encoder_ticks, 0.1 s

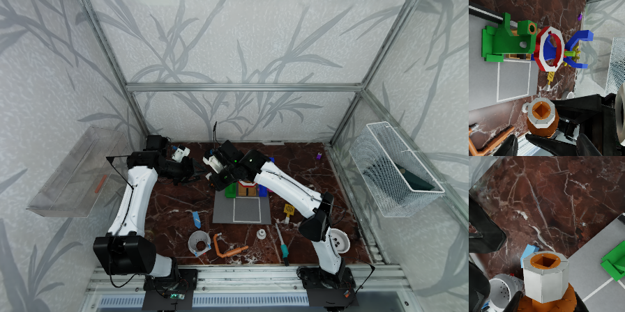R joints 53 122 132 -65 -9 12, 293 135 243, 19 54 -82, 71 -65 -26, 37. L joints 2 85 89 -72 49 -21, 305 184 289, 26 -75 -62, 9 -62 78, 47. Camera -111 61 894, 64 -1 -77, -1 -100 0
2653,3440,3546,1310,1941,2186,37,2069,3012,3058,1228,2606,1807,47

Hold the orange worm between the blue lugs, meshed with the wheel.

2646,3420,3560,1260,1930,2171,0,2098,3025,3100,1136,2598,1861,63
